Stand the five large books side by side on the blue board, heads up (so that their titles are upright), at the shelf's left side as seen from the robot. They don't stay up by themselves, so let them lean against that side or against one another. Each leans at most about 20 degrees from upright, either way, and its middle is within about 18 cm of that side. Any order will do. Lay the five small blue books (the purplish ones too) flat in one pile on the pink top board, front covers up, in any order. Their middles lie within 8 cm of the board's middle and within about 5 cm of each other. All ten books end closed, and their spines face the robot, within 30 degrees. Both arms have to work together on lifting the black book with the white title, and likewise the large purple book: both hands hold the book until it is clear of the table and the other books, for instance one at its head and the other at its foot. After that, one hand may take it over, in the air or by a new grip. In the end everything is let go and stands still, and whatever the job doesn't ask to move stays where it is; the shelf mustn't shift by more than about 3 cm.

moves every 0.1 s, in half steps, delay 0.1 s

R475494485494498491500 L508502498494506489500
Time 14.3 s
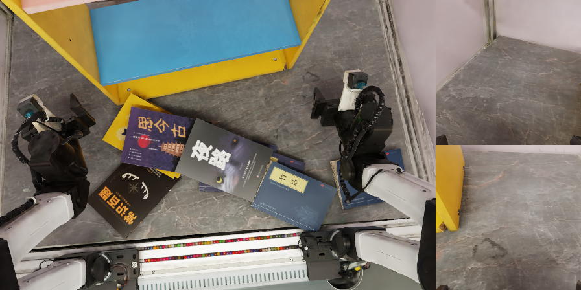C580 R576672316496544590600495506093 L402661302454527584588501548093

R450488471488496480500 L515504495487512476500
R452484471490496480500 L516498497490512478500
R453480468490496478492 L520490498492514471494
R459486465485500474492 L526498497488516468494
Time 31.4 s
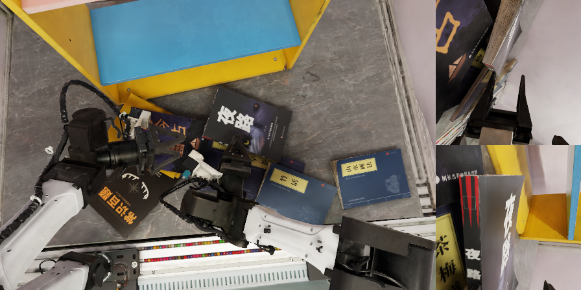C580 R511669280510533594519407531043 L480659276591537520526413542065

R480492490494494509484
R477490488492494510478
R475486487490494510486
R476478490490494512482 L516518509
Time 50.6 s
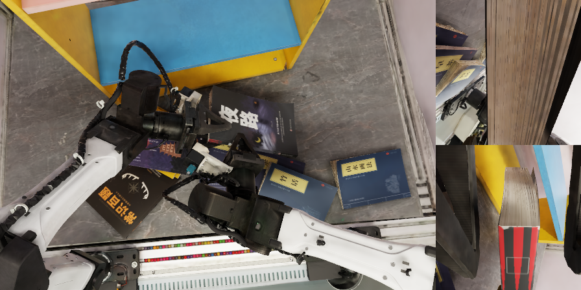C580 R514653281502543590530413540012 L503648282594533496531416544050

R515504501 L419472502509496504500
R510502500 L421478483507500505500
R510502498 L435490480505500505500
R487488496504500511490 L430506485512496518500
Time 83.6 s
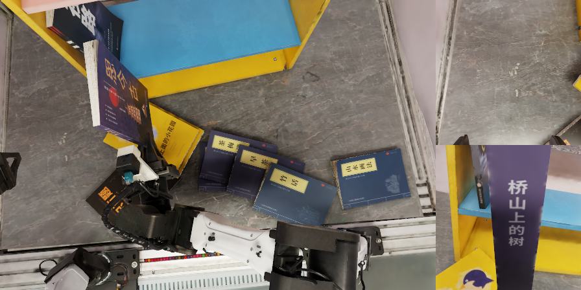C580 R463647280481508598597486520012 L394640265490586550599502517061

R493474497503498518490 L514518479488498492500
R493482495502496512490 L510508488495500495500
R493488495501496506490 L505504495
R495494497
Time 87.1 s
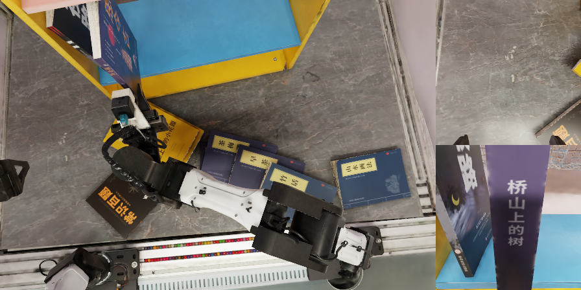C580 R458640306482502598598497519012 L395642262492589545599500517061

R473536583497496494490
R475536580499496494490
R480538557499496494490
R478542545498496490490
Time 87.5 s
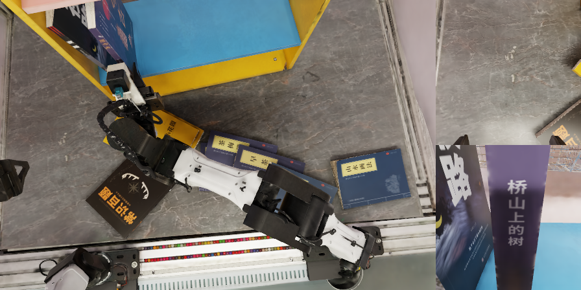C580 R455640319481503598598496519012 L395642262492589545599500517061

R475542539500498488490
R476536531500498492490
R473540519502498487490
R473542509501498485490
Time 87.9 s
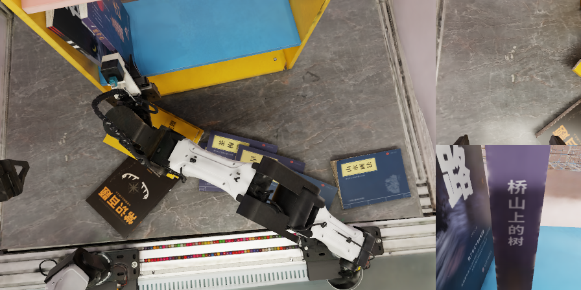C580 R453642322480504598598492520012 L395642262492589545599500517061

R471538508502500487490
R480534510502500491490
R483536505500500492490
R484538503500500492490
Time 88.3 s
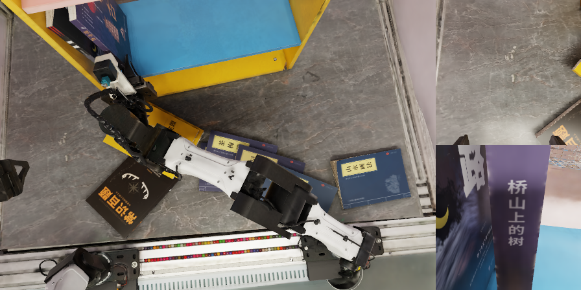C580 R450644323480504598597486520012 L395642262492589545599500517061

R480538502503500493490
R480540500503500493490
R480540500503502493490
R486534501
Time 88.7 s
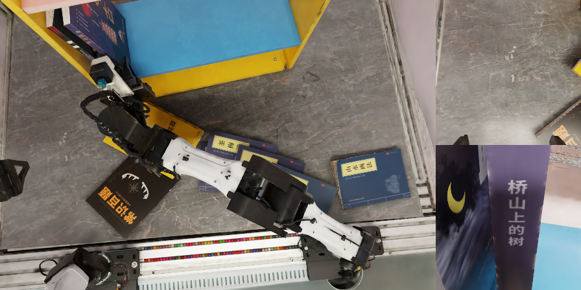C580 R448646323480505598596481521012 L395642262492589545599500517061

R490526502
R494524503
R492524502
R492522502
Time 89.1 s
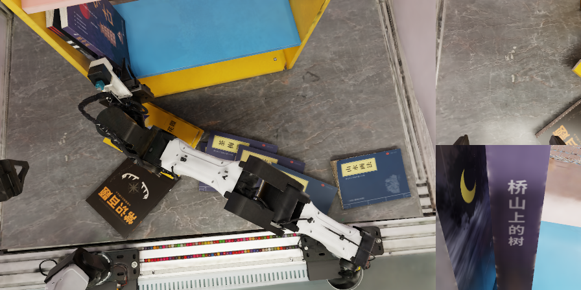C580 R448647323480505598596480520012 L395642262492589545599500517061

R494522501
R496520501
R496520499
R496520499
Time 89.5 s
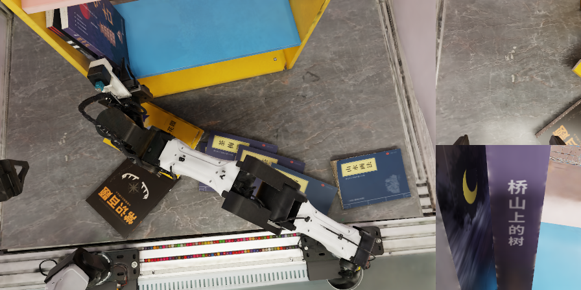C580 R447647323482503598597482519012 L395642262492589545599500517061

R498520498
R498520500497498494490
R498520500497498494490
R498520500497498494490
R498520500497498494490
R498520500497498494490
R498518500497498494490
R498518500497498494490
R498518500497498494490
R498518500497498494490
R498518500497498494490
R498518500497498494490
R498518500497498494490
R498516498497498494490
R498516500497498494490
R498516500
R498516498
R498516498
R498516498
R498516498
R498516500
R500514500497498494514
R500512500498498492510
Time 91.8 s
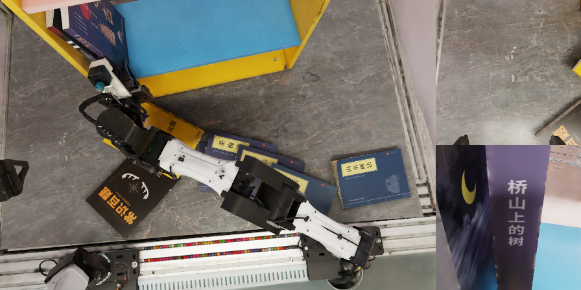C580 R447647323482502598597482518012 L395642262492589545599500517061

R502510498498498492508
R507500495
R514500465499502494500
R520500437499502494500
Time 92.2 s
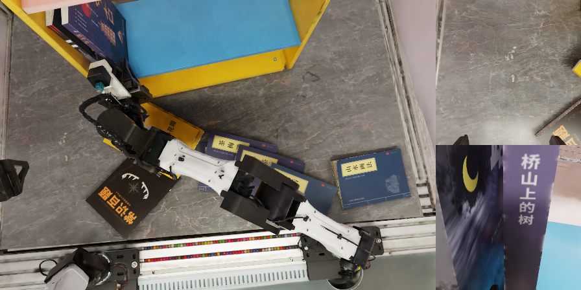C580 R446649323480502598596482521021 L395642262492589545599500517061

R521498439498504492500
R531486429499506496500
R541474427500508500500
R551464427500510502500
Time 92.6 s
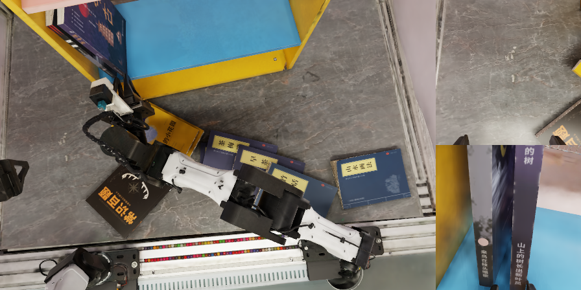C580 R447654313476507597594477525021 L395642262492589545599500517061

R562436453493516516500
R578396483486522531500
R569368507493526538500
R552368514501524538500
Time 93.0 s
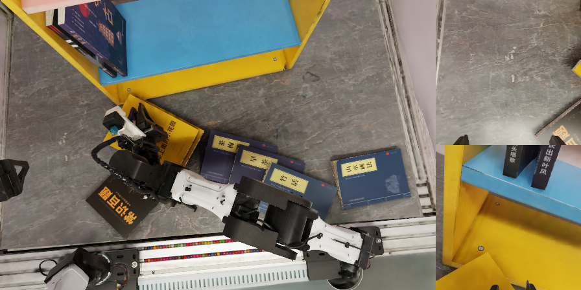C580 R454665303476523594591471531021 L395642262492589545599500517061

R564398514494524532500
R587422509481524526500
R581414509485522525500
R585400508483522530493
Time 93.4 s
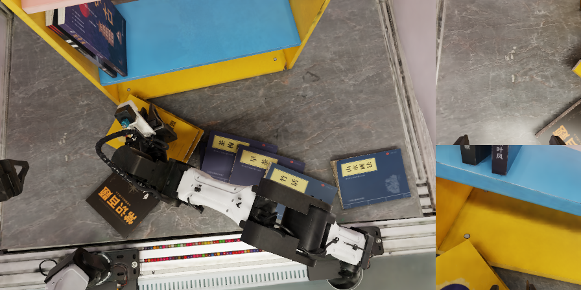C580 R462666302481535592592475529021 L395642262492589545599500517061

R588404501479520530493
R581418498483518526500
R587420495481520526500
R588426493479520527500
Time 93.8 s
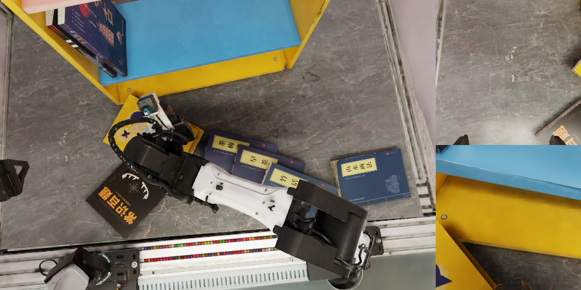C580 R471665300483547586594482528015 L395642262492589545599500517061

R582430490482518524500
R582428490482520524495
R583432486480520524495
R577436487484520521500
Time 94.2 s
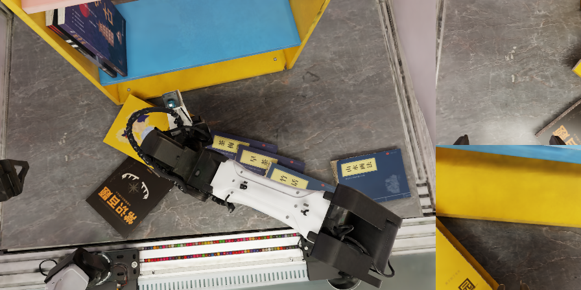C580 R483666297487563577596490525011 L395642262492589545599500517061

R580438482484520521500
R580442480483522520500
R574446482485520519500
R573448480485520517500
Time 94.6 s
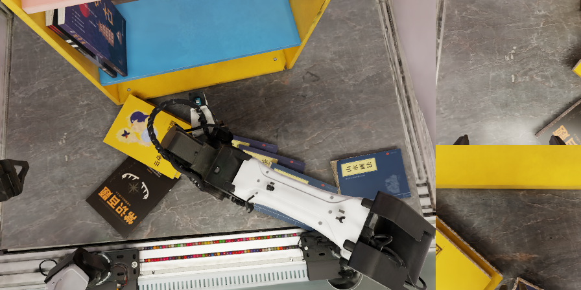C580 R495667291491576565598496520009 L395642262492589545599500517061

R575452475483520518500
R567454479487520517500
R569456476485520515500
R570460472485520515500
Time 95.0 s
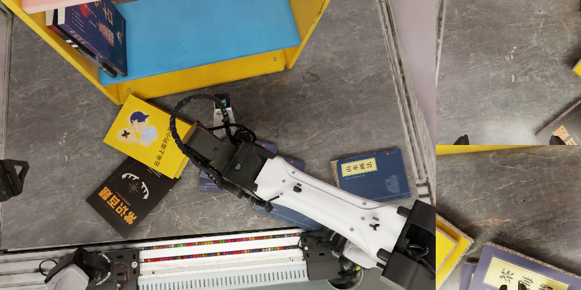C580 R506668284494586551599500512009 L395642262492589545599500517061

R562462476486518513500
R563464469486520513492
R563468467484520513492
R557472470488518511500
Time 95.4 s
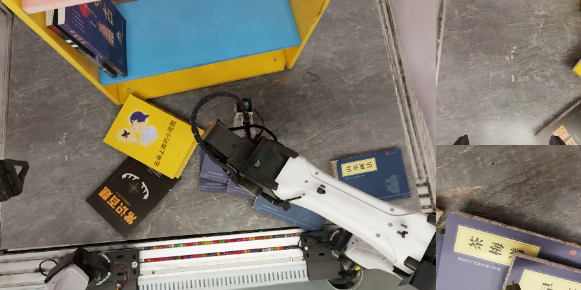C580 R516669277496593535600503503001 L395642262492589545599500517061

R559474468486520511500
R558476464483520509500
R552476472487518509500
R551478468485518509500
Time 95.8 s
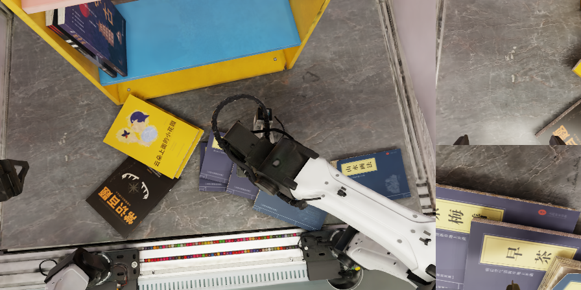C580 R525671269498598519600503493000 L395642262492589545599500517061

R552484461482518510500
R545484469487516509500
R546486463485516507500
R547488456481518508500
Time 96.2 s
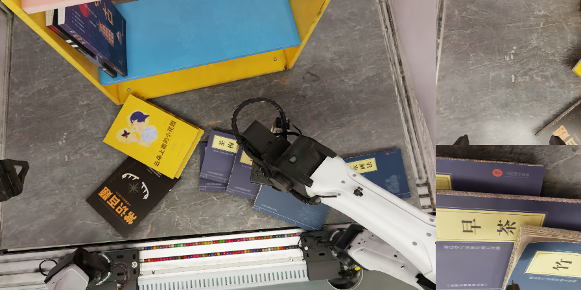C580 R532672261498600502599502483000 L395642262492589545599500517061

R550492454477520509500
R548494454477520507500
R539494458479516508500
R531496461481514508500
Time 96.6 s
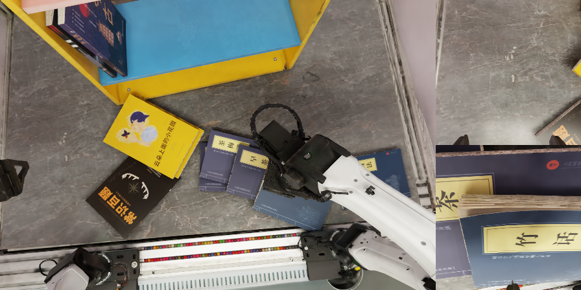C580 R540675251495598481596499471000 L395642262492589545599500517061

R528496466485514507500
R525496471487512507500
R519492484495506507500
R514500497505502505500
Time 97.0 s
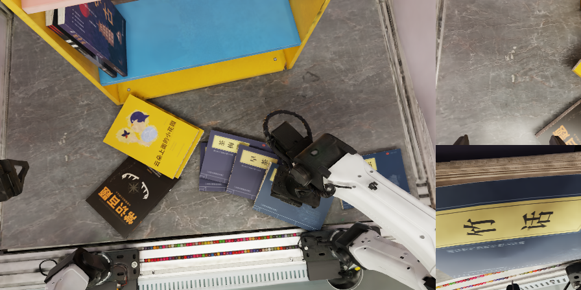C580 R543676245492594468593496464000 L395642262492589545599500517061

R509508506511498504500
R508514511515496503500
R505514517517496503500
R504512522519496502500
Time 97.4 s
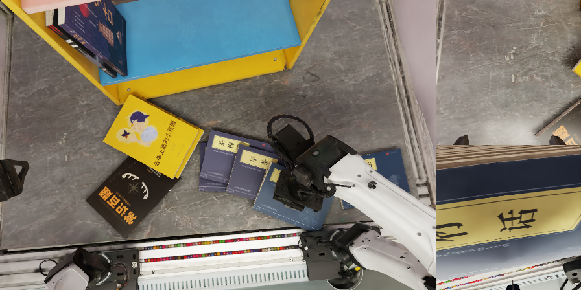C580 R544678242490593464592495462000 L395642262492589545599500517061

R503512524519496502500
R505514524517496503500
R505516524517496503500
R504512522517496503500
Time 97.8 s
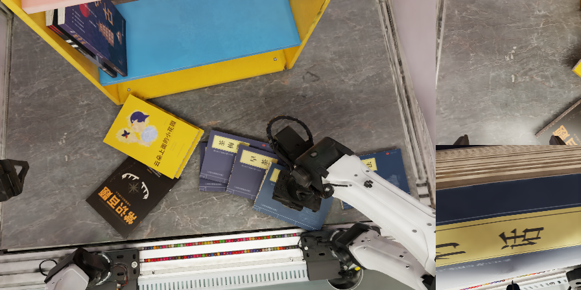C580 R544681242490593464592495462000 L395642262492589545599500517061

R505506524519496502500
R503502524519496502500
R505500524517496503500
R504498522517494503500
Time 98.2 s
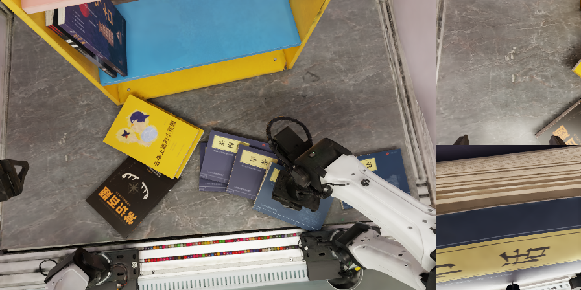C580 R544682242490593465592496462000 L395642262492589545599500517061

R506498521516494501500
R506498521516494501500
R506498519516496501500
R505496515514496499500
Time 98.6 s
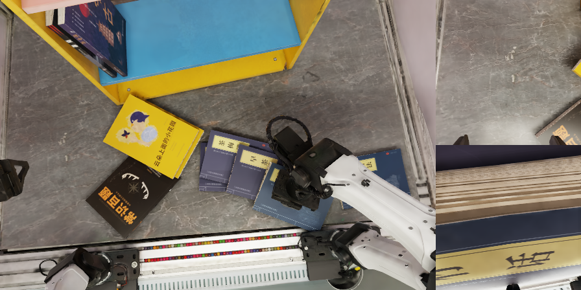C580 R544682244489594468593498463000 L395642262492589545599500517061

R504498511508498500500
R503500506
hold
hold
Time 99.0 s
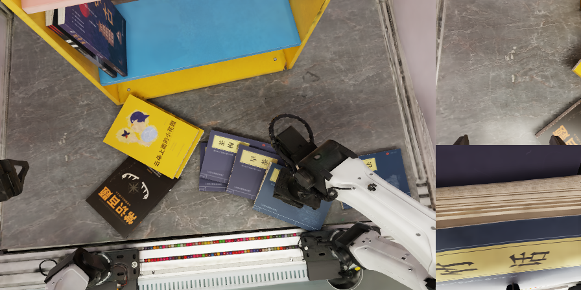C580 R544682245490595471593499464000 L395642262492589545599500517061

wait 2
R500506498
R500512500
R500514500
R498516500
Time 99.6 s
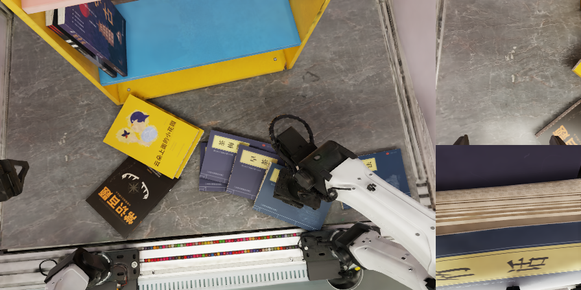C580 R544682245489595471593499464000 L395642262492589545599500517061

R498520500
R498516500
R498514500
R498518500
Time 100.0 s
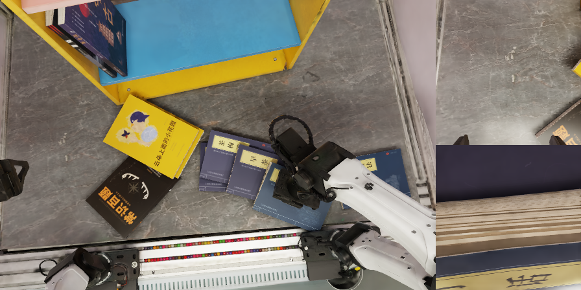C580 R545684245489595472593499464000 L395642262492589545599500517061

R498518500
R498516500
R498516500
R498516500
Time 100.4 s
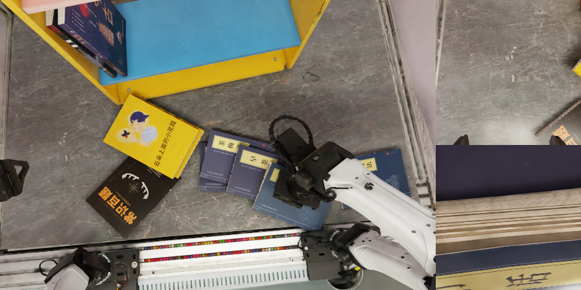C580 R545684245489595472593500464000 L395642262492589545599500517061

R498516500
R498516500
R498516500
R498516500
R498516500
R498516500
R498516500
R498516500
R498516500
R498512500
R498510500
R491508506
R484506513
R474504523
R463504532
R453502542
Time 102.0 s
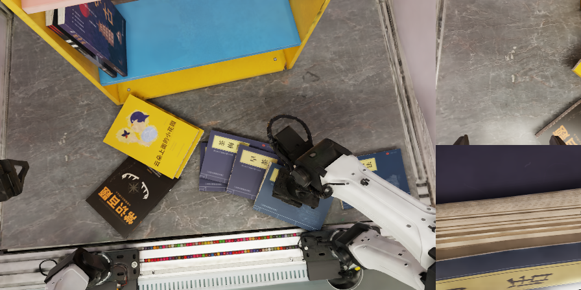C580 R545684245492594467593495464000 L395642262492589545599500517061

R443500552507500507500
R432500560512500510500
R427500567514502511500
R426502567514502511500
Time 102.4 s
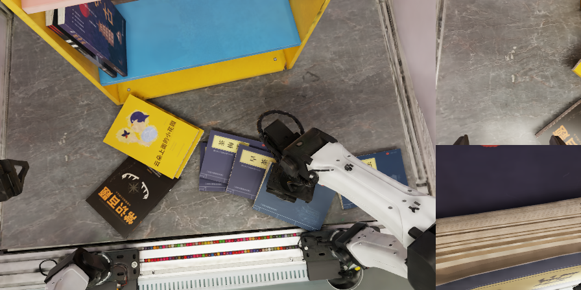C580 R541683247496593465593491465000 L395642262492589545599500517061

R426504567515504513500
R426506567515504513500
R429506565515504513500
R432508560515502513500
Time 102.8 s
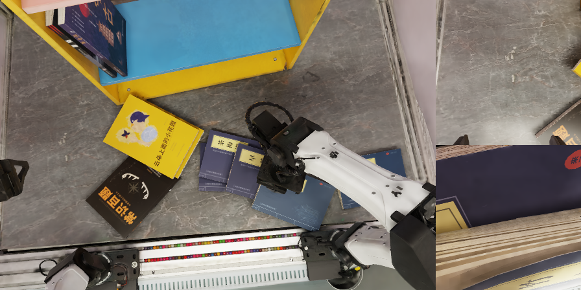C580 R536682252496593465593490465000 L395642262492589545599500517061

R436508557515502515500
R437510553515502515500
R439510553515502515500
R442512550515502515500
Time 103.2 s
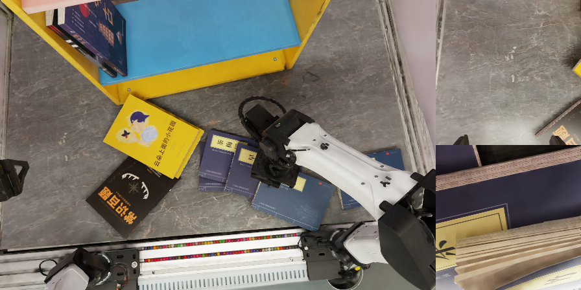C580 R533682255497593464593490464000 L395642262492589545599500517061

R442512550515502515500
R442512550515502515500
R439512553515502515500
R441512550515502515500
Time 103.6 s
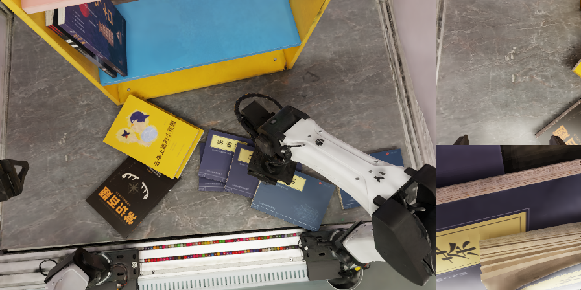C580 R531682257497593464593489464000 L395642262492589545599500517061

R446514545515502515500
R451514540515502515500
R453514540515502515500
R453514540515502515500
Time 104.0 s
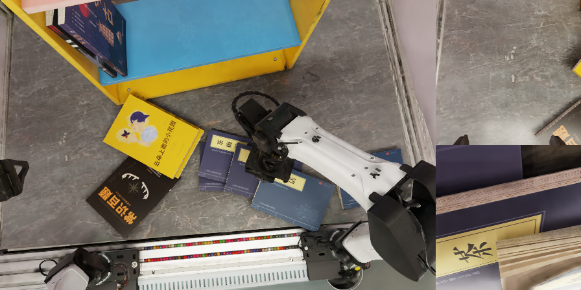C580 R530682258497593464593490464000 L395642262492589545599500517061

R453514540515502515500
R454514537515500515500
R454514537515500515500
R454514537516500517500
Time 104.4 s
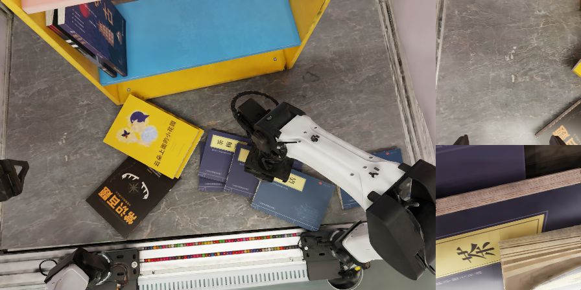C580 R530682258497593464593489464000 L395642262492589545599500517061

R456514537515500515500
R458514537515500515500
R462514534515500513500
R463514532513500514500
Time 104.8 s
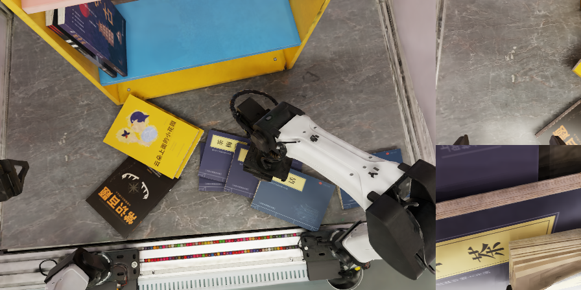C580 R529682259496594465593491464000 L395642262492589545599500517061

R463514532513500514500
R463514532513500514500
R463514532513500514500
R463514532513500514500
R463514532513500514500
R463514532515500513500
R463514532513500514500
R463514532513500514500
R500500500500500500500
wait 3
R494490503
R494478503
R493458503
R491440504
R498446498
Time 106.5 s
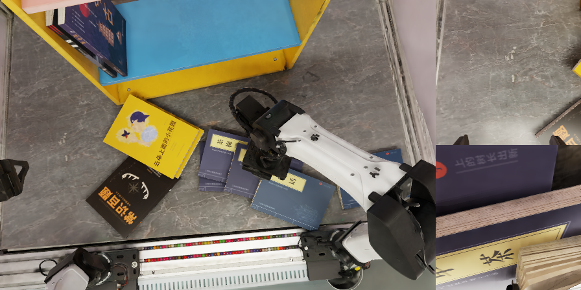C580 R527679261494594467593493464000 L395642262492589545599500517061

R506458489
R513472481495500495500
R511476484495500495500
R509478486
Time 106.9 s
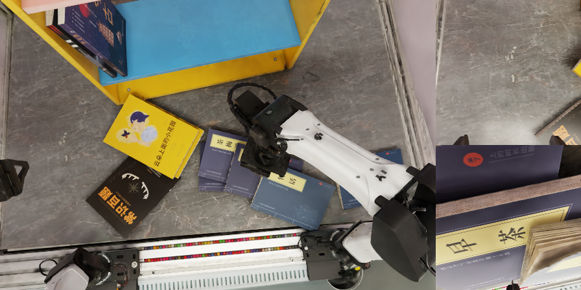C580 R527677261494594467593493464000 L395642262492589545599500517061

R509478486
R508480488
R505486493
R503494495
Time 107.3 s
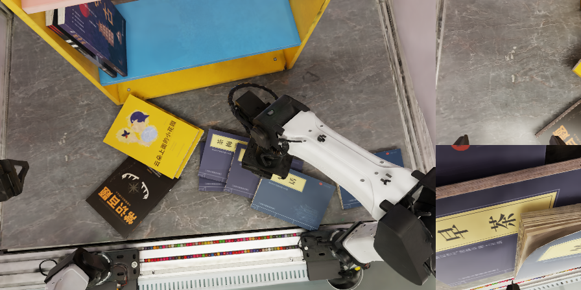C580 R528674260495594466593492464000 L395642262492589545599500517061

hold
hold
hold
hold
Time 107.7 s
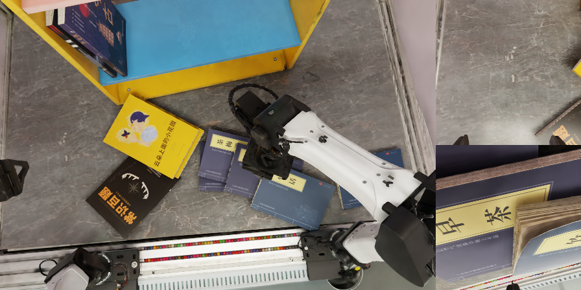C580 R528674259495594465593491464000 L395642262492589545599500517061

R511498506502492502500 L528504509503514506500
R525494512507484505500 L556508518507528513500
R538490515509476506500 L580514521510540518500
R546488516509472506500 L581520519510544520500
R551492512509470504514 L573524518510542522500
